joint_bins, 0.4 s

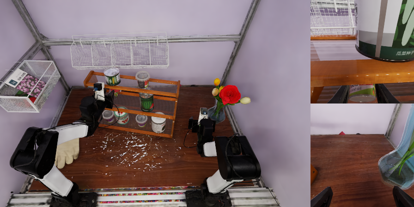R joints 0 88 20 48 10 0, 383 -331 105, 93 -16 -34, -15 -99 7, 92. L joints -15 95 48 44 -2 1, 480 176 240, 97 -25 -6, -25 -97 0, 43. Camera -143 -65 871, 65 -1 -76, -2 -100 0

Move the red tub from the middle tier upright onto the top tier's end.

128 128 128 128 128 128 255 128 130 122 139 128 128 212
